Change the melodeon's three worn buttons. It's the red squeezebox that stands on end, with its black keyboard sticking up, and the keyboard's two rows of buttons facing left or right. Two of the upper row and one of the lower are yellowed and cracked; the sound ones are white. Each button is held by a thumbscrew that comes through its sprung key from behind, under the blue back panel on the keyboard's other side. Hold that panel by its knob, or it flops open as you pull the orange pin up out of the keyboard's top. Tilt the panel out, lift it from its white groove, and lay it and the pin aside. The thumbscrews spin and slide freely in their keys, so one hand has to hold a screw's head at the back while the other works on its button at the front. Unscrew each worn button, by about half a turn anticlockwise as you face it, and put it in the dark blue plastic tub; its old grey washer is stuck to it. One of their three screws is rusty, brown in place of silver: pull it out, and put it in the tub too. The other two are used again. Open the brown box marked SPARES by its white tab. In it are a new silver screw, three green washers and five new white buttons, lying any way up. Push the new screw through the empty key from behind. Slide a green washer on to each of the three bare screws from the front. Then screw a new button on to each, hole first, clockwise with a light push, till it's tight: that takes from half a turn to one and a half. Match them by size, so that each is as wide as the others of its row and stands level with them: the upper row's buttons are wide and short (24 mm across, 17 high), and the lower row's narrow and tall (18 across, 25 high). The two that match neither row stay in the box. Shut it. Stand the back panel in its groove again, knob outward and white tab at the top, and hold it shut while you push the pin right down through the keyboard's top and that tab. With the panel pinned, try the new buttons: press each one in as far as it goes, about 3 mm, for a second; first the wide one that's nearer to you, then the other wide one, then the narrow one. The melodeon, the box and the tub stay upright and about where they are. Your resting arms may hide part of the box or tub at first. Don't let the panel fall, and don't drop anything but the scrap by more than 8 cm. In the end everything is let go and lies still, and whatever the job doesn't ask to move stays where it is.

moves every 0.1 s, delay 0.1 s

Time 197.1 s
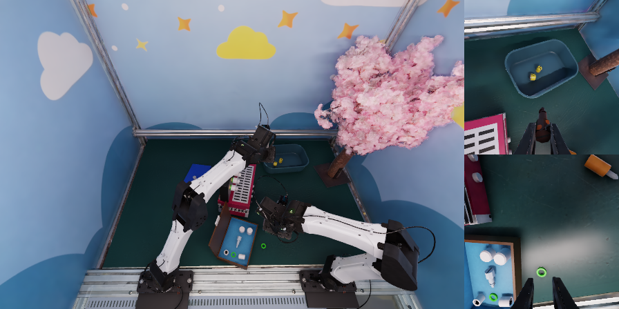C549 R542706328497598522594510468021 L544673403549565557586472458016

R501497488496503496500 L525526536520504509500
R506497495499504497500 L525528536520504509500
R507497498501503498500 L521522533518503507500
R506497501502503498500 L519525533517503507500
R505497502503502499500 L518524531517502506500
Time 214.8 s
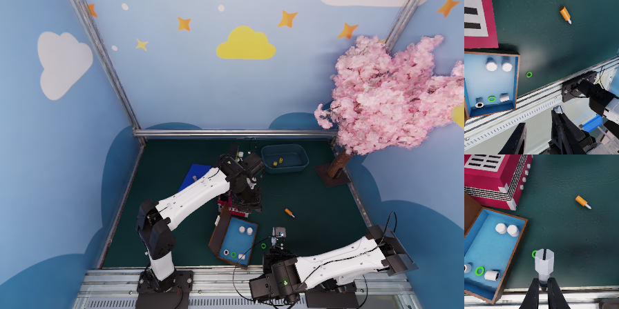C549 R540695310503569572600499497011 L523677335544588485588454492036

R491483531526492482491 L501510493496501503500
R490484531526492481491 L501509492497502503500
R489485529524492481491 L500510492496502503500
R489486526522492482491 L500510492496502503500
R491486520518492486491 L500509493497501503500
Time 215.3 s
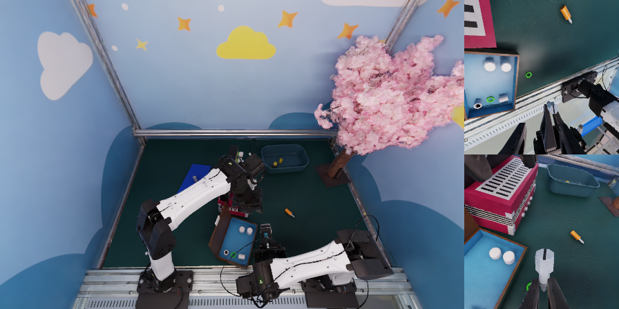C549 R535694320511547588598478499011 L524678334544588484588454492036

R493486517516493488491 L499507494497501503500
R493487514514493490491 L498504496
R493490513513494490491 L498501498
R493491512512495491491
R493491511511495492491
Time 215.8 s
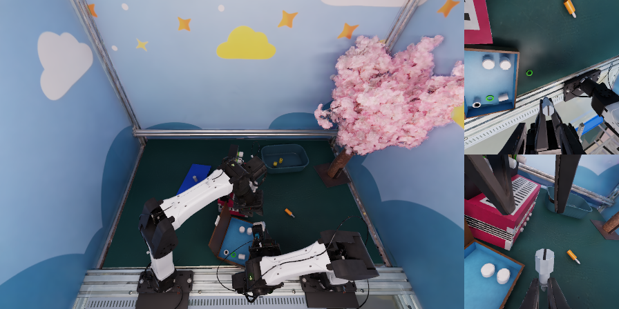C549 R533693326512532594594465500011 L524680333543589482589456492036

R493491511510495492491
R493491510509495493491
R495492507508496494491
R496493504506496496491
R497492502505496497491
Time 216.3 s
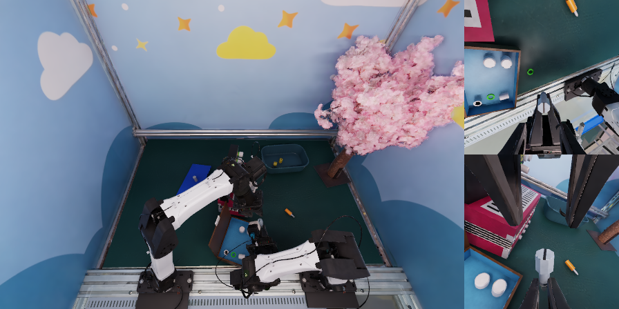C549 R532693328512526596592460499011 L524681333542589481590456492036

R498492502504497497491
R499492502504497497491
R499492502504497497491
R499493501503498497491
R500495501502499498491
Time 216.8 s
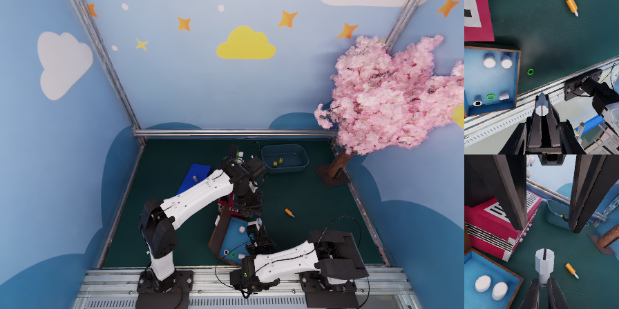C549 R531692329510523597591459500011 L524681333542589481590456492036

R501497500
R501498500
hold
hold
hold
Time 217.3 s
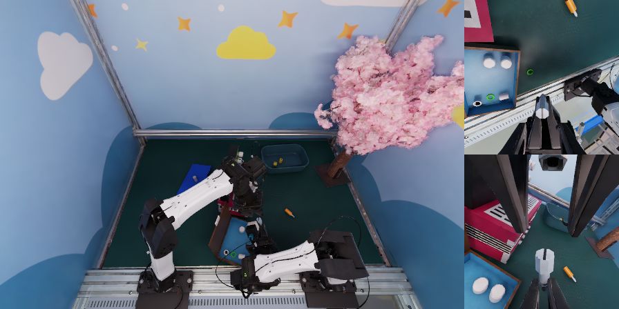C549 R531691329510521597590457500011 L524680333542589481589456492036

hold
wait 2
L500501500501500500500
hold
L500502499503499499500
L500504498504498500500
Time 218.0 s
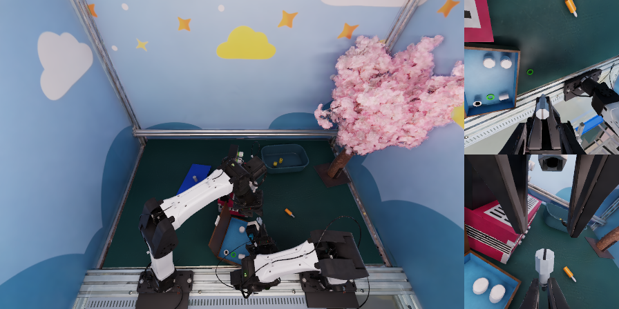C549 R531691329510521597591458500011 L524680333542589481589456492036

L499504497505498500500
L499500497506497499500
L500499499507497498500
L501500499507497497500
L503503500506498498500
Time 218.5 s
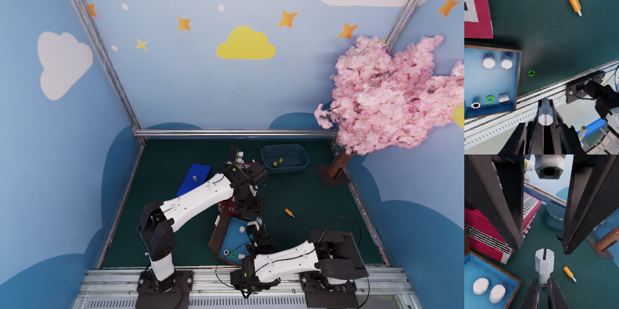C549 R531691329510521597591458500011 L524684331541590484590457492036

L503505500504498498500
L503504501504498498500
L502503501503499499500
L502503501504499499500
L503504500504499499500
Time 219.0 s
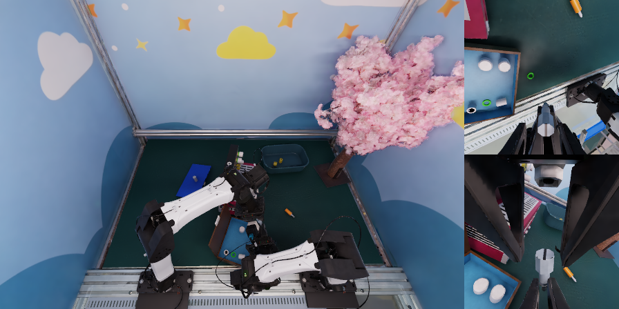C549 R531691329510521597591458500011 L525686331542590485590457493036

L502505500503499499500
L500503500
L499501502503499499500
L499500501
hold
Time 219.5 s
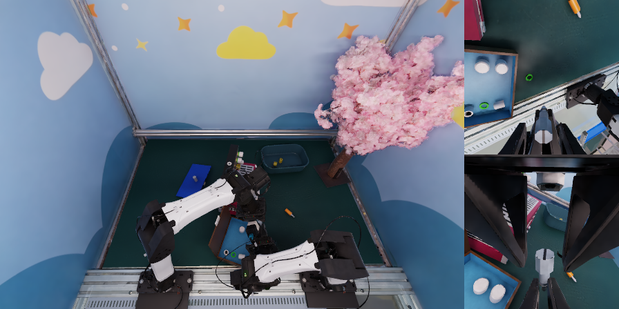C549 R531691329510521597591458500011 L526688331542590486590456492036

L499498501
L499496501
L500496501
L500498500
hold
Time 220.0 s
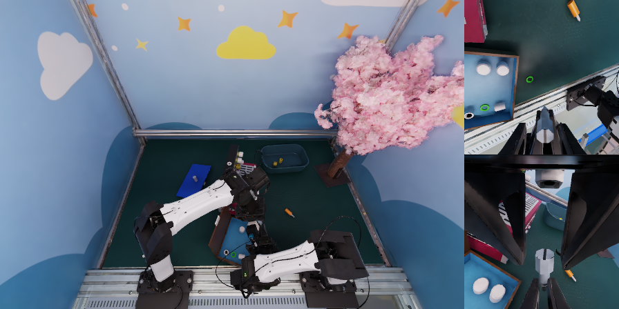C549 R531691329510521597591458500011 L526687331543589489589456492036

hold
hold
L500501499499500500474
L500501499499500500474
L500501499499500500486
L498501499499500501495
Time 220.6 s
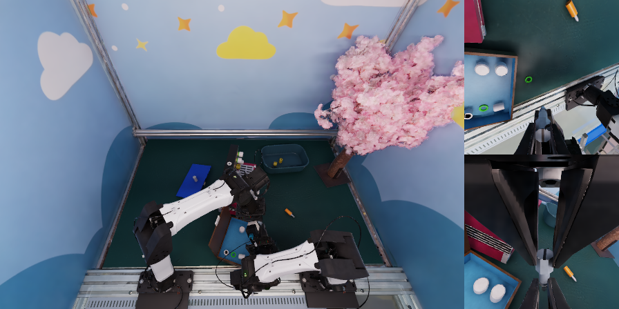C549 R531691329510522597591458500011 L527687331544589489589455492015

L498502500499500501495
L498502499499500501495
L498502499500500501504
L498501499
L498501500
L498501499
hold
R500500500500499500521
R500500500500499500521
R500500500500499499517
L502498501
L503497501
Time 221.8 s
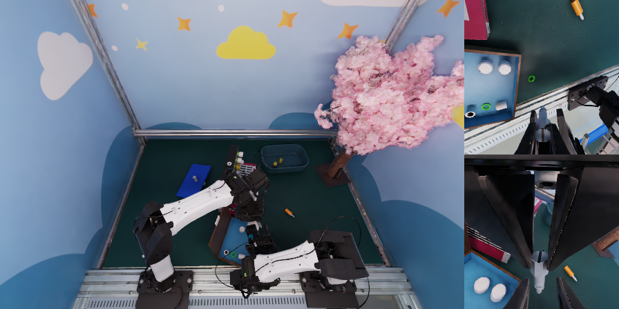C549 R531691329510522597591457500030 L525688330542590488590457492015

L503497501
R501498494 L499491503
R500496488 L496484504
R500495481499500500500 L490477504500498497500
R499495476498499499500 L486472503501497495500
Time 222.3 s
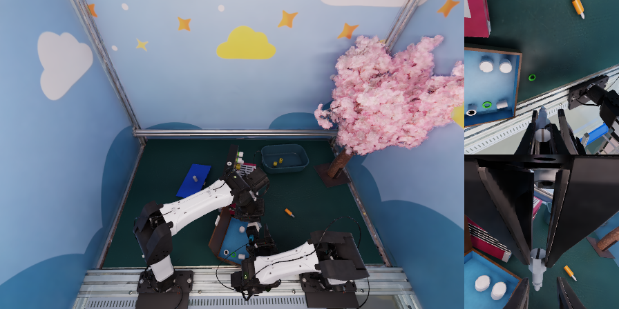C549 R531691327508522597591458501030 L525687330542590488590457493015

R502501483492496496500 L479473503500495494500
R505506491487493493500 L477476501500494493500
R506510497483491492500 L475482499498494493500
R502512499480488492500 L474487497497493494500
R497517498479486491500 L474487500497492493500
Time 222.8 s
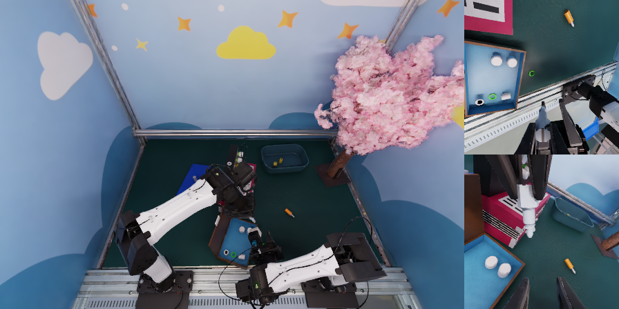C549 R532690322501532595589456514030 L517677331549587493587451497015

R495520498478484490500 L473487500497491491500
R493520496477482490500 L469486502497490489500
R492519495477481490500 L466485504497490487500
R491517494478481491500 L465485509497490485500
R490517494479482492500 L465486511497491484500
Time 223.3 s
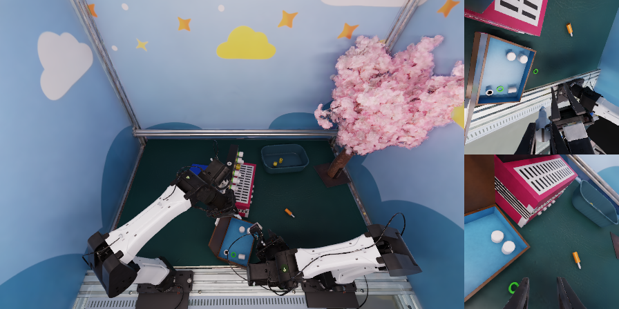C549 R535695323492556582579453540030 L502672332559581500581442511015

R491515494483485494500 L476491507497495486500
R491514494484485495505 L477494508497497486500
R492513493483485496505 L475495510497497484500
R493510494484487497500 L474496512497497484500
R492509494484487498500 L474498515498498483500
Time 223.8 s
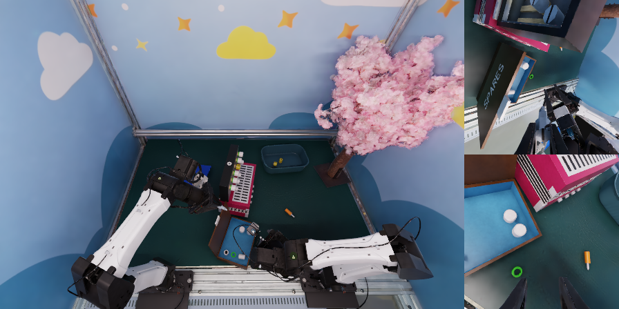C549 R535700324487574566565457562034 L487669339571570509566430527015

R492510493484487498500 L477498516498499481500
R492509494484487498500 L477501519497499481500
R492508493484487499500 L480505524495499481500
R491507493484486499500 L482507527495500480500
R490505493484486500500 L483507529496499480500
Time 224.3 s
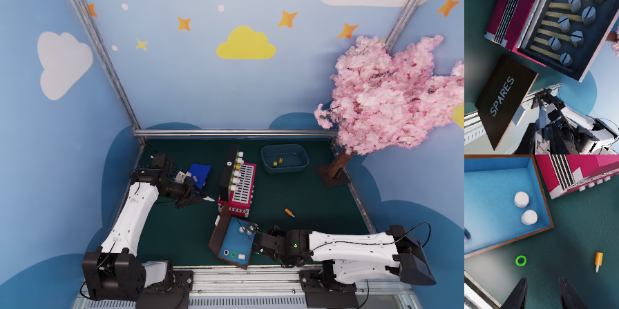C549 R536704324487585551556464575034 L476671348580559512552422535015

R490504493484486500500 L485506533496499480500
R489503493484486500500 L489504536497498480500
R488502493484486500500 L490503540496498480500
R488501494488489501500 L494498530499498484500
R489501494488489500500 L497499532498498485500
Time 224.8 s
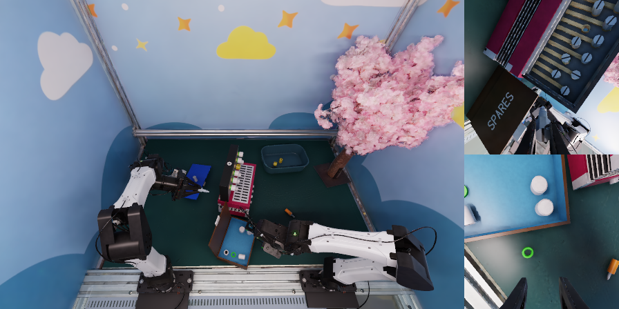C549 R537707323486594532543477587034 L469679362590543510534419547015

R490501494487489500500 L500500534496497484500
R490502496486489499500 L499504544493496483500
R490501496488491501500 L499505535493496485500
R490501495489491501500 L503503536492496486500
R490501495489491501500 L507501538491496486500
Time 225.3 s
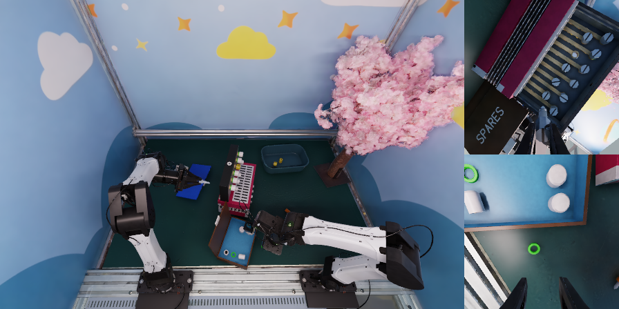C549 R537710322488598518534487593034 L470683374594533509524419554015

R490502497489491501500 L510503546489496485500
R490501497491493502500 L509504536490497486500
R490504497494495503500 L514503534488498487500
R489506497496496503500 L518501536487498487500
R490509498497498503500 L520500540487498487500
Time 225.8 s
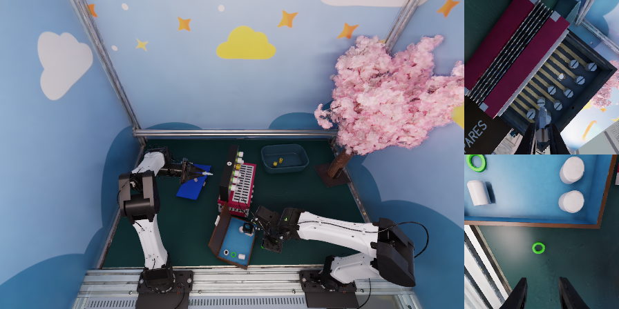C549 R537712322490599510528493596034 L473686388596525508514424564015

R491512499497498503500 L522501537486499487500
R491514498497499504500 L521501534485499487500
R491511498497499504500 L518499527487499489500
R491507499498499504500 L515497521489500490500
R491503500498500504500 L513497513492501491500
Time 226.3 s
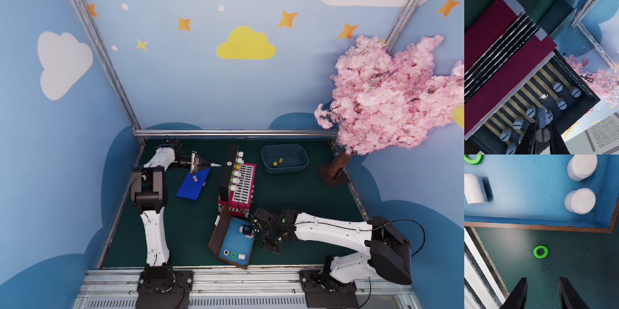C549 R537715322490599509527494596034 L481687399598519506509433574015

R491502500498500504500 L513497509494502492500
R493503499497500503500 L516499501495503493500
R493503499497500503500 L518500498496504494500
R494502499498500502500 L513501498497503494500
R495501499 L511501497497503494500
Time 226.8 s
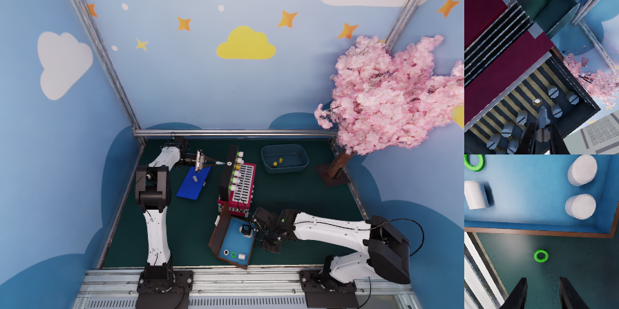C549 R536716322489599508527495596034 L487686399598517503510435575015

R497500499 L509501497497503495500
L509501496497503495500
L509501496496503495500
L509501496497503495500
L508501496496503495500
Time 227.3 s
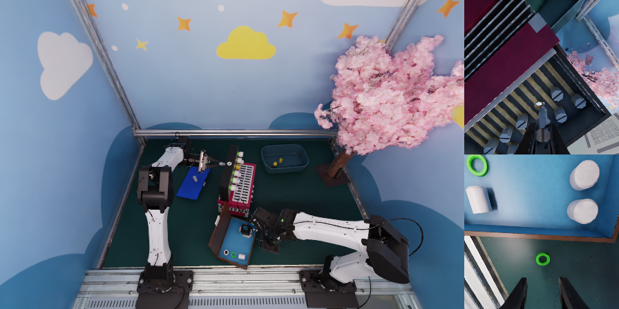C549 R535716322487599507527496596034 L490686398598517499512435575015

L509501495496503495500
L506501497497502495500
L504501498497502495500
L502501500497501495500
L501501500497501495500
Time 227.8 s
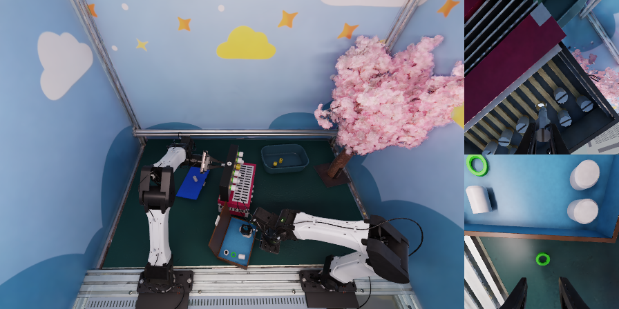C549 R535716322487599507527496596034 L492686397598517498513436576015

L501501500497501495500
L501501500497501495500
L501501500498501495500
L500501501498500497500
hold
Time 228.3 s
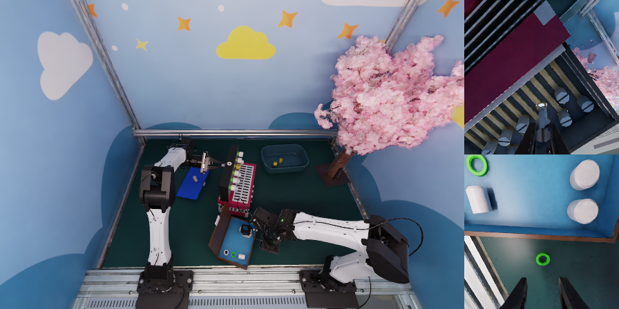C549 R535716322487599507527496596034 L493687396599514497512437577015

L500498501
hold
hold
hold
hold
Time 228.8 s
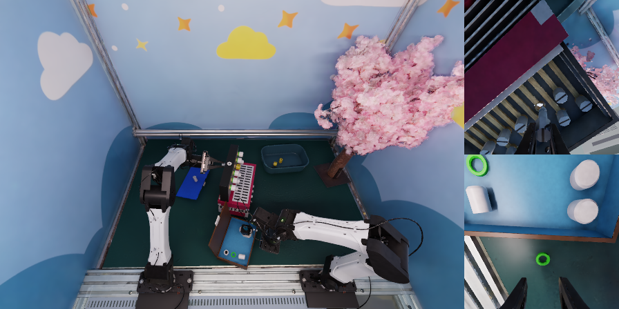C549 R535716322487599507527496596034 L493686397599513497511437577015

hold
hold
hold
hold
hold
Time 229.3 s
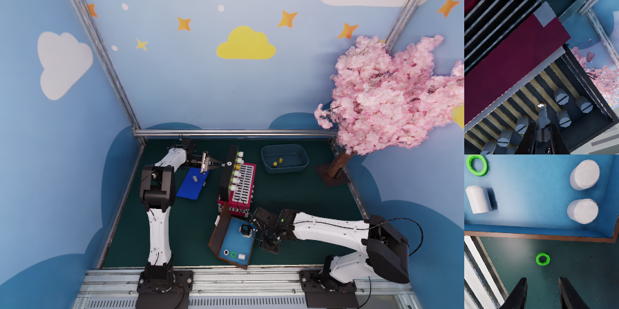C549 R535716322487599507527496596034 L493687397599513497511438578015

L500498499
R500503501499500499500
R499506501498500498500 L500498500
R499512501497499495500 L500497500
R498514501497499494500 L500496500
R496510502498499496500 L500496500
R496508502498499497500 L500497500
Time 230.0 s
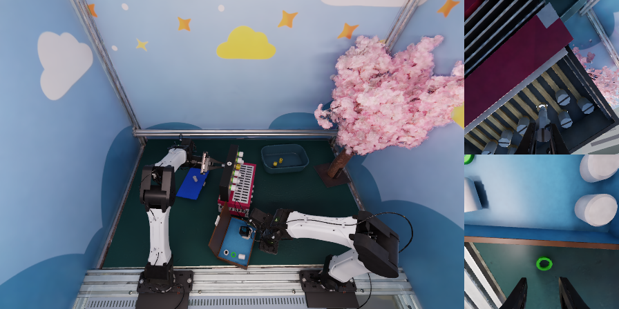C549 R536721321495600503527499596034 L493687397599513497511438578015

R496507502499499498500 L500498500
R496507502499499498500
R497507502499499498500
R496506502499500498500
R496505503499499499500
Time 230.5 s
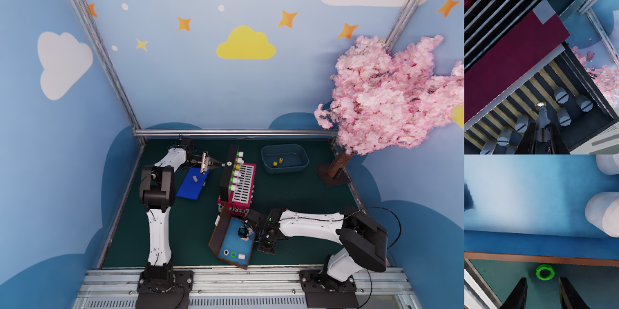C549 R536725321500600500527500596034 L493686397599513497511437577015

R496505502499499499500
R497504502
R496502502
R496500502
R496499502
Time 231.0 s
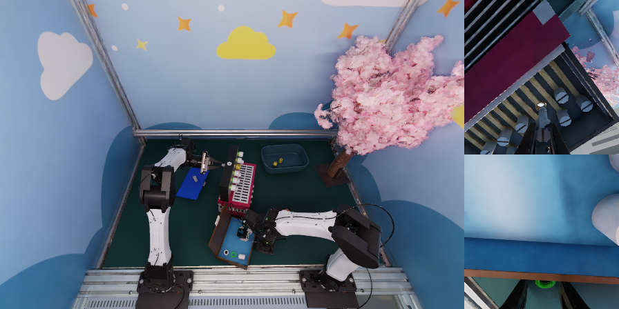C549 R536726321502600499527500596034 L493686397599513497511437577015

R497499502
R497500501
R498500501
hold
hold
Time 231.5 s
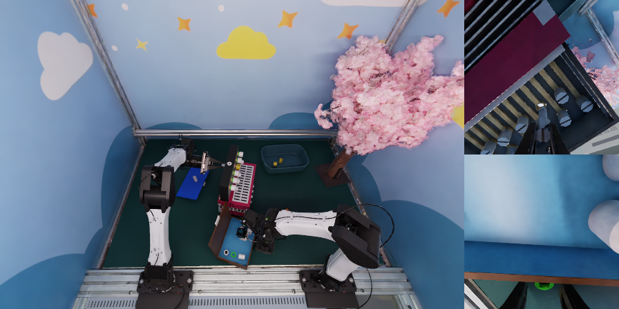C549 R535726322501600500527500596034 L493686397599513497511437577015

hold
hold
hold
L500499500
L500499499500501500500
L501499497
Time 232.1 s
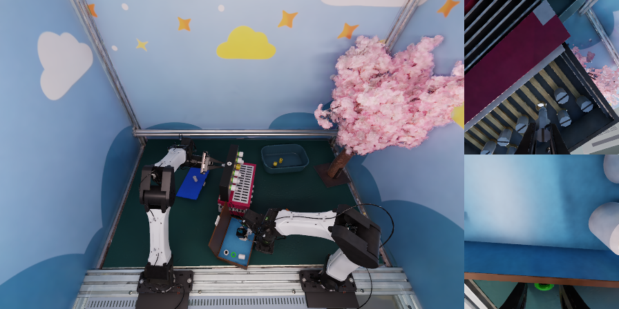C549 R535726322501600499526500597034 L493686397599513497511437577015

L502499496501502500500
L503501496
L503500496
L503501497
L502501498
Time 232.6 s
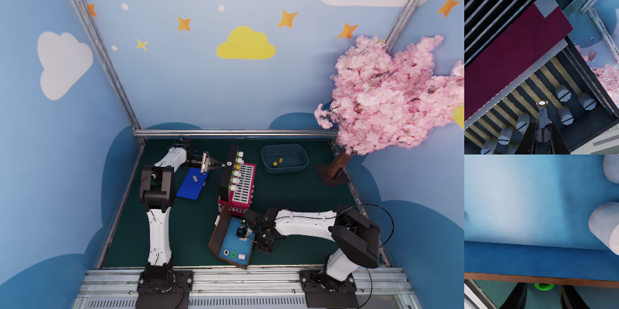C549 R535726322501600499526500597034 L493686395599513496512437577015

L503501498
L504501498500501499500
L505501498
L506501498500502500500
L505501498
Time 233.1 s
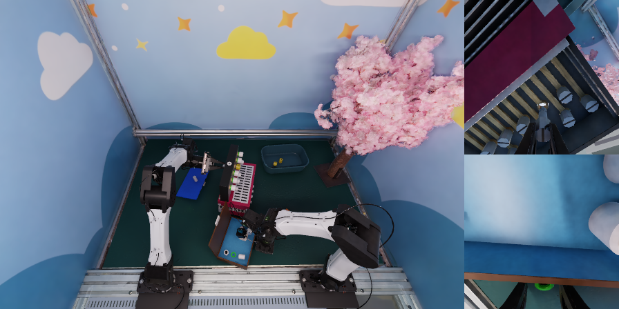C549 R535726322501600499526500597034 L495686395599513495512437576015

L505500499
L503501500
L502501501
hold
hold
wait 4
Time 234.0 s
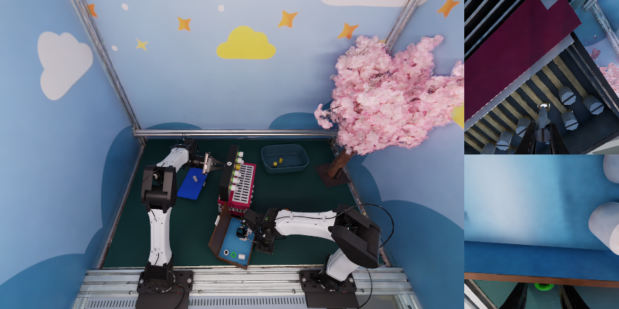C549 R535726322501600499526500597034 L496686395599513494513437576015

hold
L500502500
L500503500
L500503500
L500504499498500500508
L501505498
L504505498
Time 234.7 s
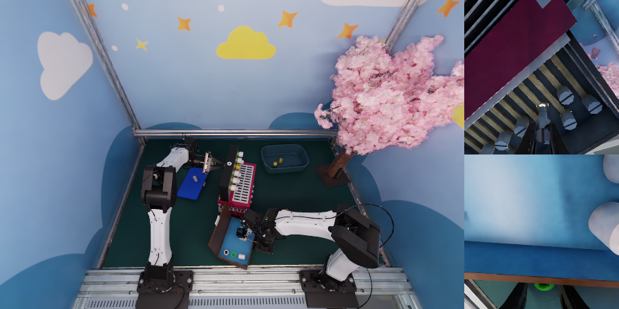C549 R535726322501600499526500597034 L496685395599513494513436576015

L506505497498501500500
L506504498
L505501499
L504501499499501500500
L504501498
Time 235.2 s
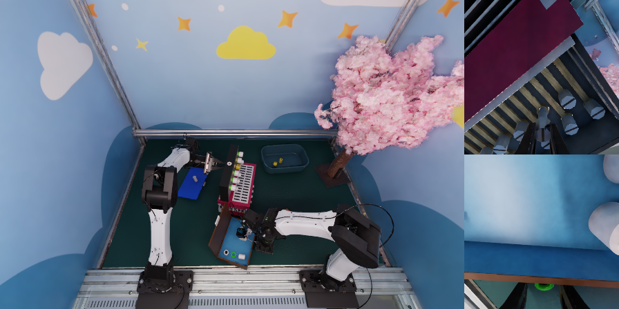C549 R535726322501600499526500597034 L497686395599513493513438577015

L504503497
L504506496499501500500
L504506497
L505506497
L505503496500502500500
L505500495501502500500
L505501494
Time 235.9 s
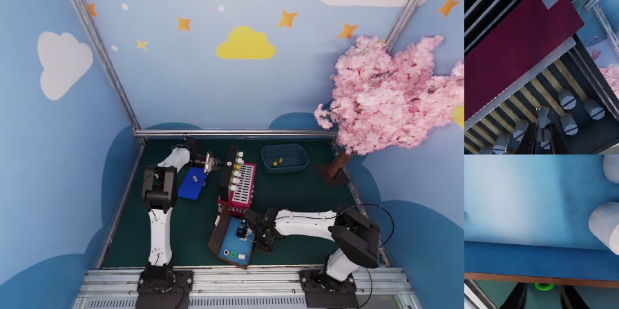C549 R535726322501600499526500597034 L497686395599513493514438577015

L505502495
L503503498
L503504501499500500500
L503503501
L503503501499501500500
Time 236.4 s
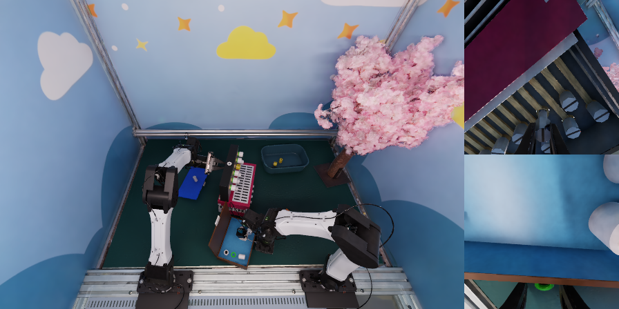C549 R535726322501600499526500597034 L499686394599513492515438577015

L501503498
L502504497
L502504497
L502504498
L501504497
L501504497
L501504497
L502504497
L502504497
L501504497
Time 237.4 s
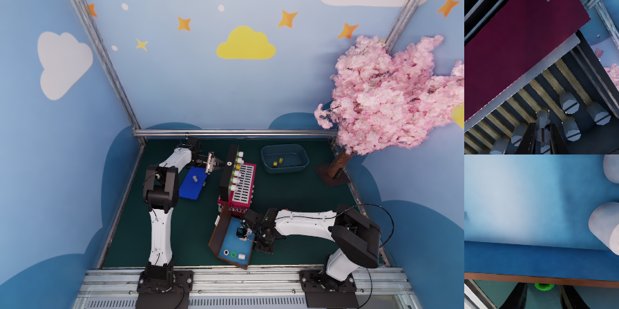C549 R535726322501600499526500597034 L499686394599513491515437577015

L499503498
L499503499
L499503499
L499503499
L499503499
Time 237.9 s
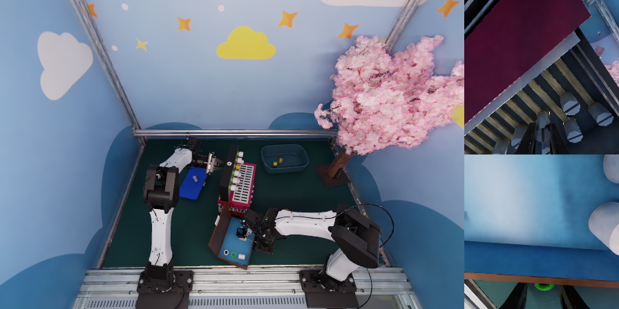C549 R535726322501600499526500597034 L500686394599512491515436576015

L499503499
L499503499
L499503499
L499503499
R500500500500500499480 L499503499
R500500500500500499480 L499503499
R500500500500500499489 L499503499
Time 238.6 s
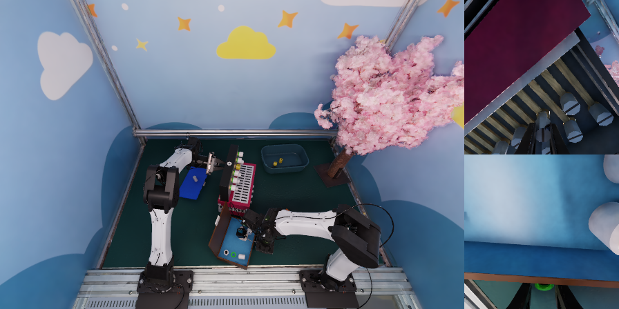C549 R535726322501600499526500597023 L500686394599512491515436575015

R500500500500500499494 L499503499
R501500500500500500494 L499503499
R501500500500500500495 L499503499
R500493500502500502505 L500503499
R500487500503500505500 L500503499
R500474500506500510500 L502503498498500501500
R500464500508500515500 L504502498497501501500
R502463504510498515500 L506502497497501502500
